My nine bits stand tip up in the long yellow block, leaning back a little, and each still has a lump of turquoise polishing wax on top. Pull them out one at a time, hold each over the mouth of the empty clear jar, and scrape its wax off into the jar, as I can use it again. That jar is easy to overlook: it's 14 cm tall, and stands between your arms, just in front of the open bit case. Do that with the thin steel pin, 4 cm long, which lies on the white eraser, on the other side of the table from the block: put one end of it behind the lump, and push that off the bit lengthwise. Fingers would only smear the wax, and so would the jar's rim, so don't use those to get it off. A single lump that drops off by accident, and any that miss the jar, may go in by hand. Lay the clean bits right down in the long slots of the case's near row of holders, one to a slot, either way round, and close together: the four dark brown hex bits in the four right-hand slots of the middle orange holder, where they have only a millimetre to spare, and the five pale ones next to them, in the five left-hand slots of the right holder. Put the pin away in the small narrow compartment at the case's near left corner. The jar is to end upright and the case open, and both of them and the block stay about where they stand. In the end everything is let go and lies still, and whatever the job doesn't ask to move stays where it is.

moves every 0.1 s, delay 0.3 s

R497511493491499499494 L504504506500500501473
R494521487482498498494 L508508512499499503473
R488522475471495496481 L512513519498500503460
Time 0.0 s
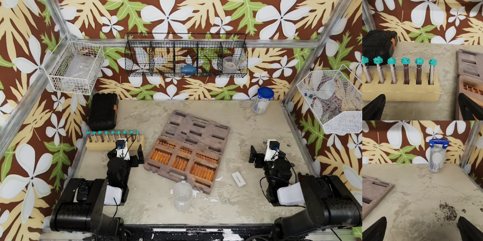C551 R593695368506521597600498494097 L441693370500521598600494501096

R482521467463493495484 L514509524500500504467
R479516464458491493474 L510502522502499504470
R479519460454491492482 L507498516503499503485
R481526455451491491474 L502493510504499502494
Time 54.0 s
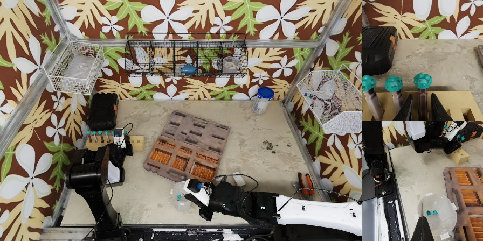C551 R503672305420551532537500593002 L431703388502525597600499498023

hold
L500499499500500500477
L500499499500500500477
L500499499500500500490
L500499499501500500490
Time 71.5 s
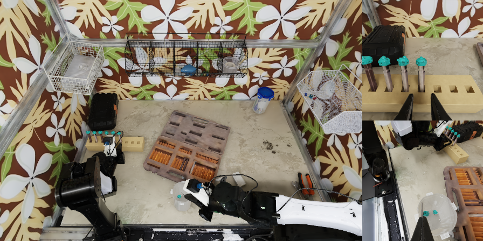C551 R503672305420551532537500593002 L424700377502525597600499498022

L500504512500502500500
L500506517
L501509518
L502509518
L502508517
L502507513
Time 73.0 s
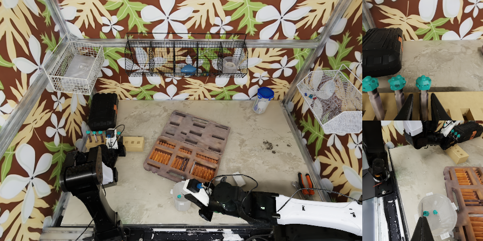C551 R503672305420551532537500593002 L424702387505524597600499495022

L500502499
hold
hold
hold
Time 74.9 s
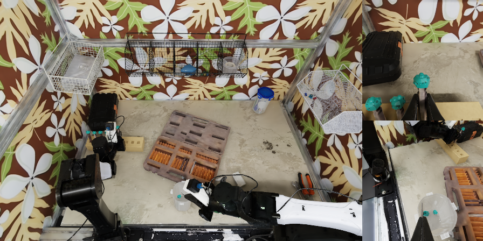C551 R503672305420551532537500593002 L425692390505529596600499495010

L557503425461522481490
L559509419459523480490
L559507418459523480490
L559501417460524481490
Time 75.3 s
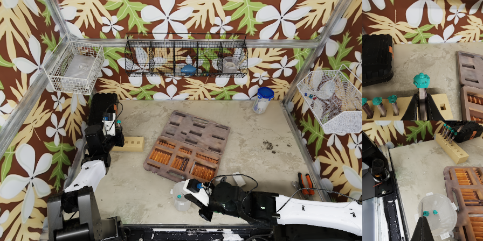C551 R503672305420551532537500593002 L433677381517543589598491485010

L559496417462524481490
L558492417463523481490
L557490416463522480490
L556486417464522480490
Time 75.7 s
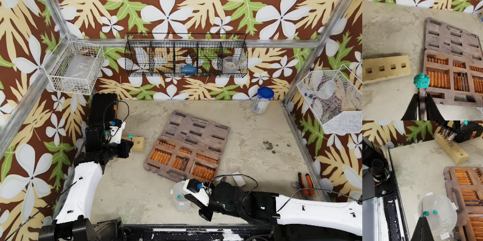C551 R503672305420551532537500593002 L449678360542567562591468473010

L555484421466521480490
L554482425467521480490
L552485427466517482490
L550486429465513484490
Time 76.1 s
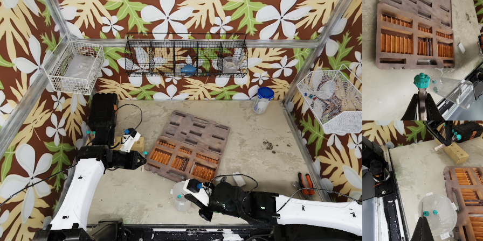C551 R503672305420551532537500593002 L466676338563574525577445468010

L549489441472508487490
L547494451479504488490
L539497463486500491490
L533497474492498493490
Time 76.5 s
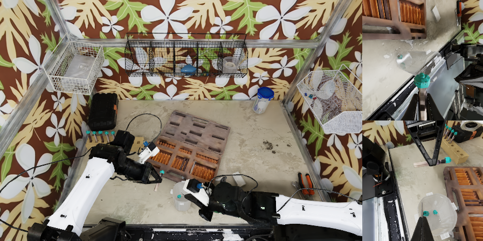C551 R503672305420551532537500593002 L482675317573568489563428471010

L524496484494497495490
L516497489495497496490
R499506501499500499499 L508498496496497498490
R498512501499500497499 L504498498497497499490
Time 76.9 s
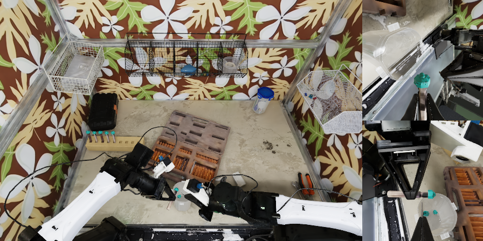C551 R503672305420551532537500593002 L494676303575562476557421475010

R498515501499500496499 L502498499
R498516501499500495499 L501498498
R500510500499500497499 L500498498
R501506500 L499498497
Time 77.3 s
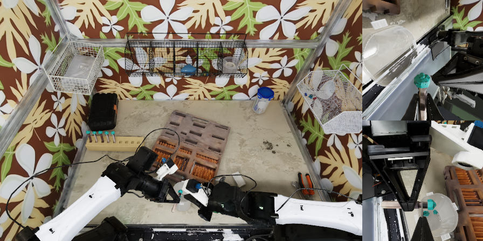C551 R502674305421552532537500593002 L497676302577560476556420479010

R501503500 L499498497
R501502500 L500499497
R501502500 L500499498
R501502500
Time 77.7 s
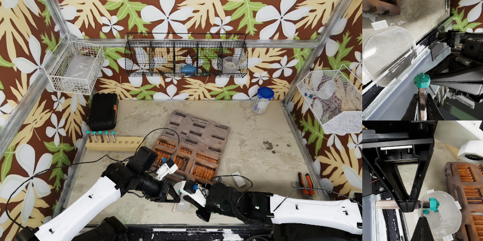C551 R502677305423555531537499593002 L497676302577560477556420480010

R501502500
R501502500 L500499498
R501502500
R501502500
R501502500
R501502500
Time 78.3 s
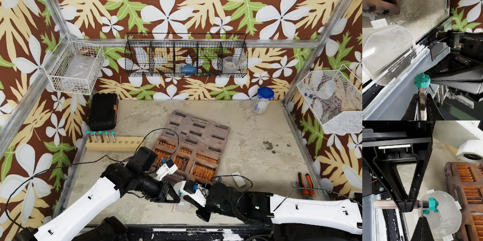C551 R502677305423555531537499593002 L497676302577559477556420480010

R501502500
R501502499
R501502499
hold
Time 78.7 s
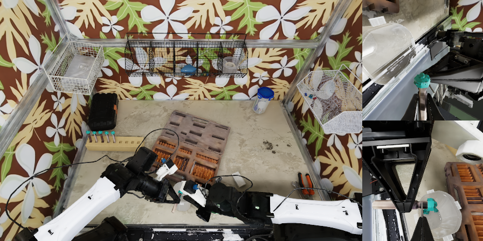C551 R502677305423555531537499593002 L497675301577559476556419481010

hold
hold
hold
R500501500
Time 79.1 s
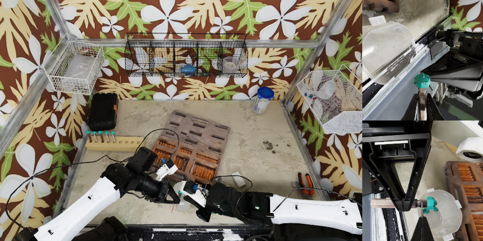C551 R502677305423556531537499593002 L497675301577559476556419481011

R500502500500500499499
R501502504500502499499
R502501508
R503500512500504500499
R504500515500505500499
R505500516500506500499
R507500520500507499499
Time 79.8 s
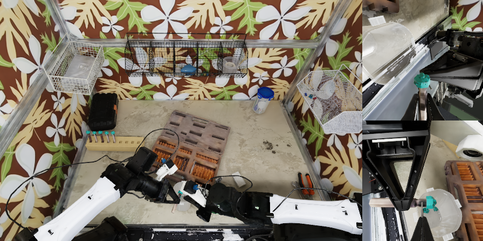C551 R502678306423556532538500593002 L497675301577559476556419480011

R507500521501508499499
R507500520501508499499
R504500511501505499499
R502500507501503499499
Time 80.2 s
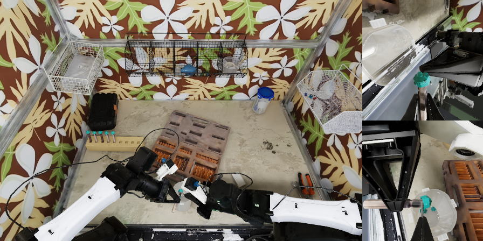C551 R503678308424556533540501592002 L497676301577559477556419480011

R503493505501503502499 L499499509501502499490
R504487505502503504499 L497499517502503499490
R505480502502502506499 L496497541501501501490
R505474499503501507499 L496493561502500502490
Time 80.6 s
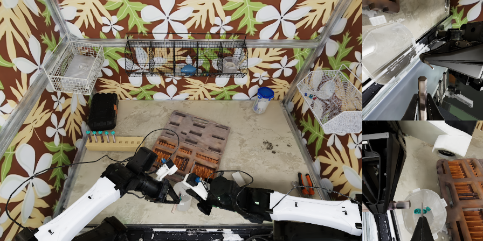C551 R504678311425556536543500590002 L497676301577559476556419480011

R504475494503499507499 L502494572509499514490
R502477489502498507499 L506498572516500525490
R501479486502496506499 L511500558521500534490
R500480483502496506499 L512503550522498539490
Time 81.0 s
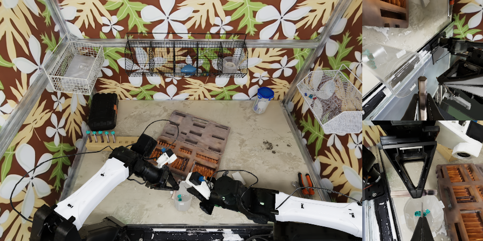C551 R505673311422551537543501590002 L497676316575561476559421483011

R500483486502497505499 L512508545522496542490
R500486489501497504499 L511510547522493543490
R501491495 L512524548522492541490
R501494499 L513535548522492540490
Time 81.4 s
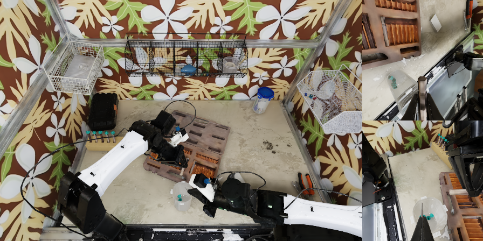C551 R505666306417544534539502592002 L505673334556582488575444466011

R500495499 L511553541518493531490
R500496499 L511564536515494522490
R500496499 L502563526512494513490
R500496499 L498559521510494508490
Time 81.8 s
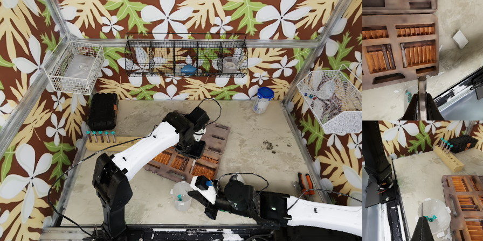C551 R505665305416543533538502593002 L516680345525597505588479457011

R500496499 L497549516508495505490
R500496499 L499541515507496504490
R500496500 L499530514506496503490
R500497500 L497523511505496504490
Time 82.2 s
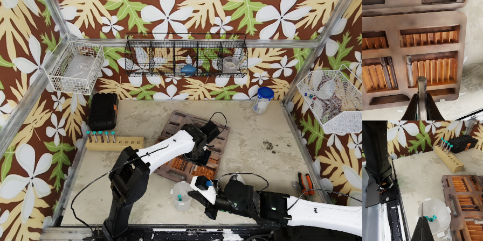C551 R505664305416542533537502593002 L518699349511599510590494457011

R500497500 L495515510504496504490
R500497501 L494511508504496504490
R500497501 L493509507503497504490
R500497501 L492509506503497505490
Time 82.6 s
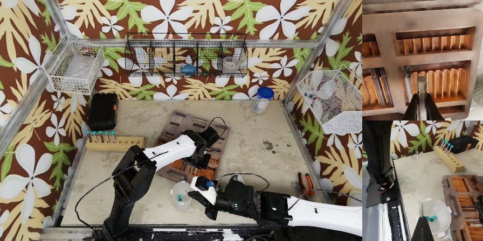C551 R505664304416542533537502593002 L519707350512599512590495458011

R500497501 L492509506503497505490
R500498501 L492509505503497505490
L493508505502497505490
L494506503501498504490
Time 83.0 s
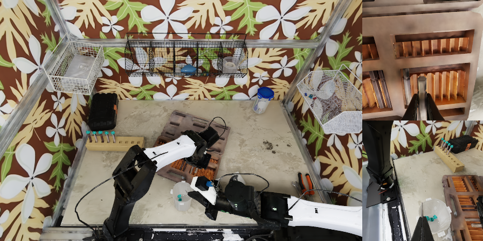C551 R505664304416542533537502593002 L519707351512598513590495458011

L497503502
L498499501
L499498500
L500498500
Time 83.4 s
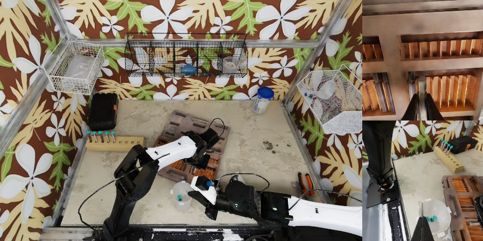C551 R505664304416542533537502593002 L517710352508599515591499460011

L500498499
L500498499
L501498500
L501498500
L501498500
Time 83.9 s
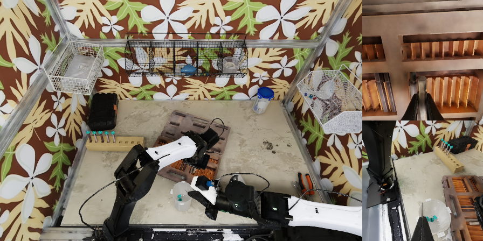C551 R505664304416542533537502593002 L517710352507599515592500460011

L502498500
L502498501
L503501502501500498490
L505504504502500497490
L505508504502500497490
L503512503
L499515500
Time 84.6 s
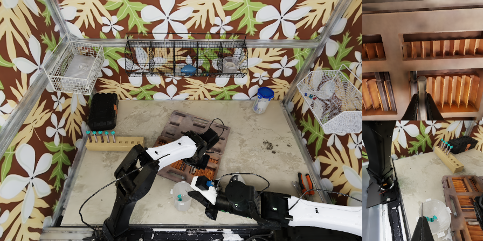C551 R505664304416542533537502593002 L517710352507599515592500460011

L497515498499500500490
L498512498
L499509499
L498508498
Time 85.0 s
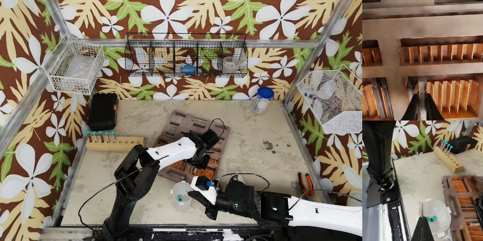C551 R505664304416542533537502593002 L518711353509598517592499460011

L497508496
L496508493
L496507492
L498504494
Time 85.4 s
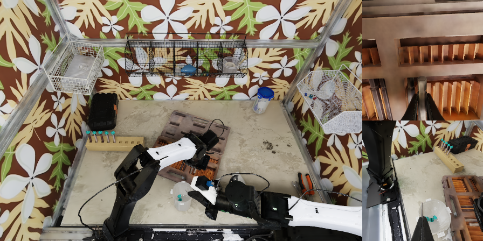C551 R505664304416542533537502593002 L518712353509598517592499460011

L498502497
L498502497
L498502497
L498502497
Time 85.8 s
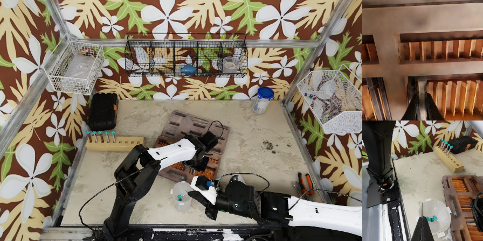C551 R505664304416542533537502593002 L517714352508598516592499460011

L498502497
L498502497
L498502497
L498501497
L498501497
L498501497
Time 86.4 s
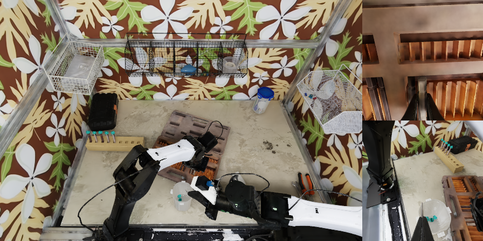C551 R505664304416542533537502593002 L517714352509598517592498460011

L498501498
L498501498
hold
L499501498
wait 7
L499501499500500501514
L499501499500500501506
hold
hold
L500499503
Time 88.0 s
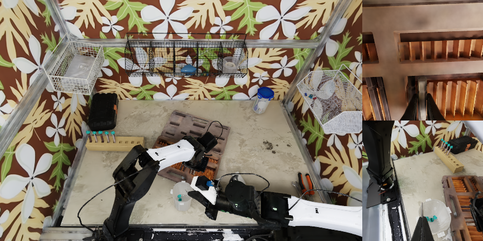C551 R505664304416542533537502593002 L517714351510598517592498460016

L501499503
L501499503
L501499503
L501499503
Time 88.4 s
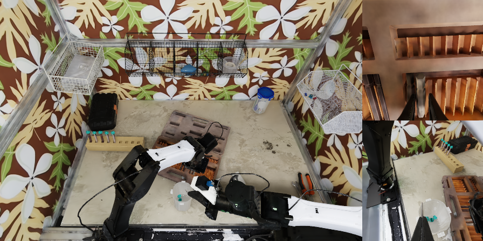C551 R505664304416542533537502593002 L517714350509598516592498460016

L499490501500499501500
L497480500500499502500
L494460504503499500500
L493442509507499498500
L476441521518498492500
L458446533529497488500
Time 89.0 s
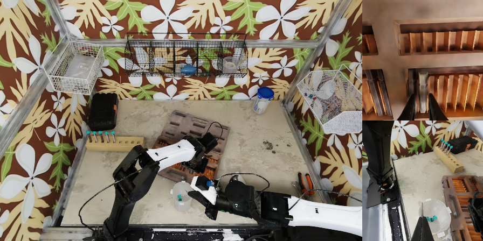C551 R505664304416542533537502593002 L515713349506599514592500460016

L436465536534495487500
L430479539536495489500
L433484542538496489500
L436481545540497489500
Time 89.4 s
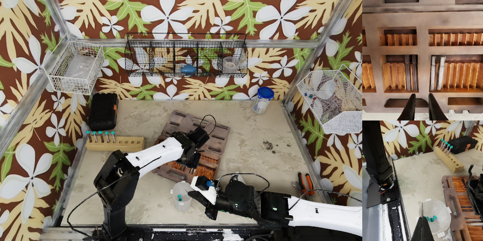C551 R505664304416542533537502593002 L503700352508596527593502464016

L437475547543498488505
L439469548545500488505
L440465547546501489505
L440462546547503490500
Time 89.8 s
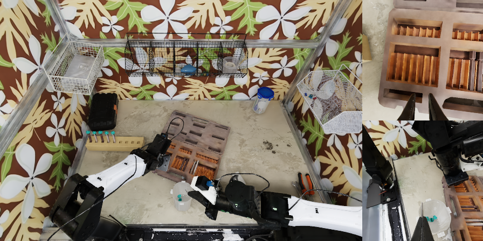C551 R505664304416542533537502593002 L473703357508586551597505476017

L441460544546503492500
L442459541546504495500
L450462536541504498500
L456464531538505500500
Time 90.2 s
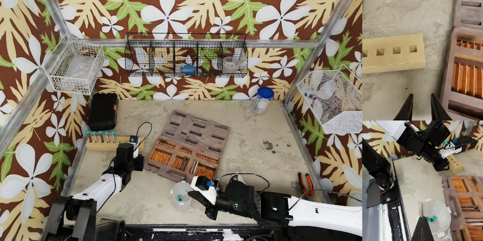C551 R505664304416542533537502593002 L445705364505566575600503491022

L468462526534506502500
L476462523530506503500
L484464518525506504500
L487469515521505504500
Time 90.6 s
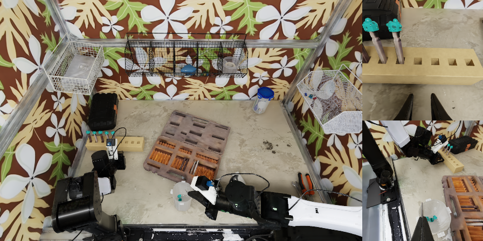C551 R505664304416542533537502593002 L424708370502548588600497500022

L493471513517505504500
L498472512515505504500
L501471511514505504500
L501473511512504504500
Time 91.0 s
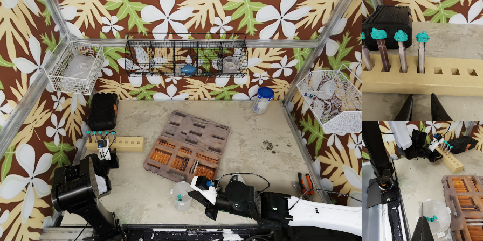C551 R505664304416542533537502593002 L417707373501537593600495500022

L500476510511504504500
L500477509510504504500
L500479508509503504500
L500483506507502503500
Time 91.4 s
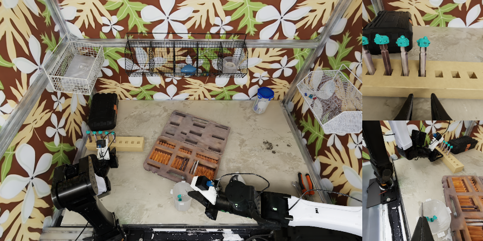C551 R505664304415542533537502593002 L417706374502534594600496499022

L500489504505501502500
L500493502503501502500
L499496501
hold
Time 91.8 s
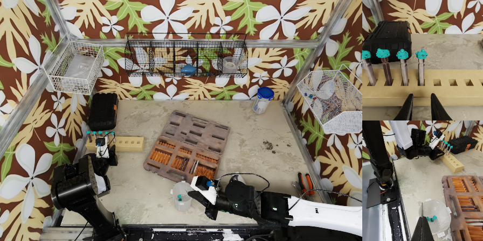C551 R505664304415542533537502593002 L417701375504528596600498496022

hold
hold
hold
L499505505495499499500
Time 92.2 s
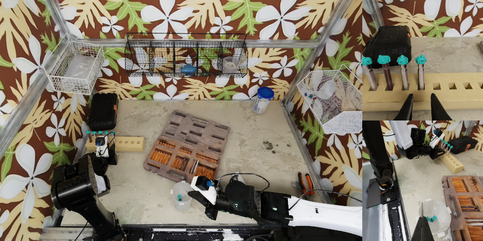C551 R505664304415542533537502593002 L417700376505525597600499495022

L499509509490498499500
L500507518490499499500
L501505521491499500500
L502509521492499500500
L502515518493498500500
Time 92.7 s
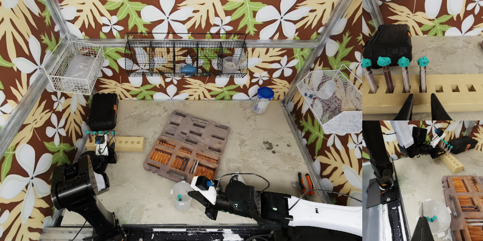C551 R505664304415542533537502593002 L416700378505528596600499495022

L502521512493498499500
L501523508493498498500
L501516504495498499500
L500510503497498499500
